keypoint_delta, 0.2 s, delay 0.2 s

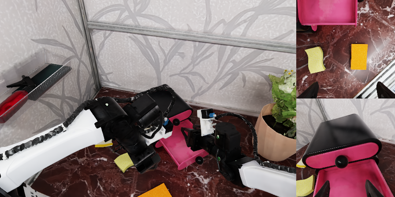R 159 588 484, -46 30 83, 89 22 41, 51. L -5 534 335, 31 94 17, 49 0 -87, 81. Camera 760, 0 66 75, 100 0 0

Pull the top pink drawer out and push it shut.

R486511510492503494499503501 L500499500502500494498501502
